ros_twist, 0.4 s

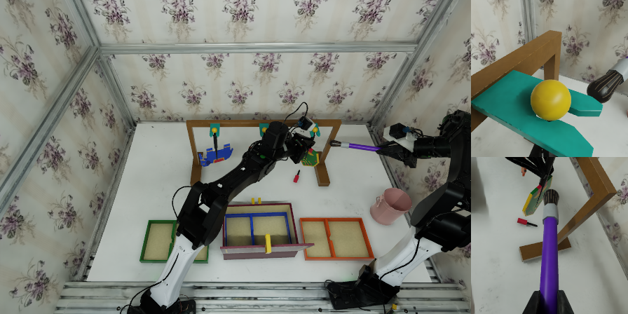R 349 -407 272, 51 60 -62, 86 -42 30, 15. L 444 -218 220, 36 -90 -23, -93 -37 2, 12. Camera -109 95 891, 61 -6 -79, -10 -99 0

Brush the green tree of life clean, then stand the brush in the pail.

right_twist: {linear: {x: 0.002, y: 0.004, z: -0.001}, angular: {x: 0.00, y: 0.01, z: 0.02}}
right_gripper: {position: 0.000}
left_twist: {linear: {x: 0.000, y: 0.000, z: 0.000}, angular: {x: 0.00, y: 0.00, z: 0.00}}
left_gripper: {position: 0.000}
